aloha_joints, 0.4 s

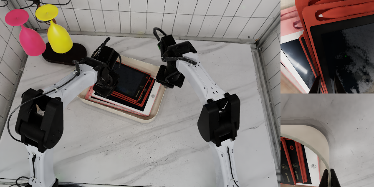R joints 23 139 129 -77 -3 42, 438 -103 73, 1 7 -100, -31 -95 -7, 3. L joints -21 123 93 -48 1 -82, 425 131 47, 19 -12 -97, 84 -50 23, 19. Camera 14 -3 877, 43 1 -90, 5 -100 1
[-0.372, 2.141, 1.628, -0.831, 0.019, -1.438, 0.21, 0.409, 2.432, 2.252, -1.348, -0.046, 0.731, 0.03]

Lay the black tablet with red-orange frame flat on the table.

[-0.369, 2.214, 1.695, -0.808, 0.007, -1.431, 0.20, 0.412, 2.432, 2.248, -1.360, -0.062, 0.697, 0.00]
